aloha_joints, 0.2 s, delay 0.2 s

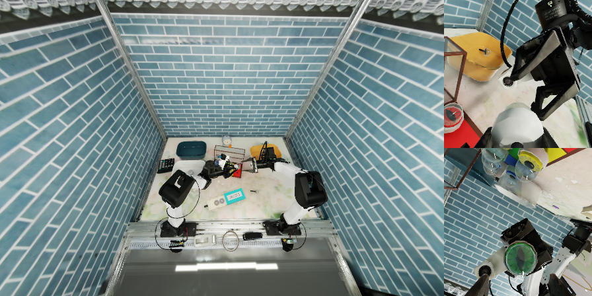R joints 9 99 60 -16 -69 95, 336 -91 159, 5 96 -29, -86 -11 -50, 54. L joints -33 107 43 56 39 -25, 328 -33 151, 30 -95 -11, -81 -32 49, 40. Camera -107 61 891, 63 -1 -77, -1 -100 1
[-0.569, 1.867, 0.749, 0.976, 0.687, -0.436, 0.42, 0.157, 1.735, 1.048, -0.280, -1.205, 1.650, 0.58]

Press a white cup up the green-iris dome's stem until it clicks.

[-0.563, 1.869, 0.749, 0.982, 0.692, -0.437, 0.32, 0.154, 1.741, 1.038, -0.279, -1.207, 1.650, 0.58]
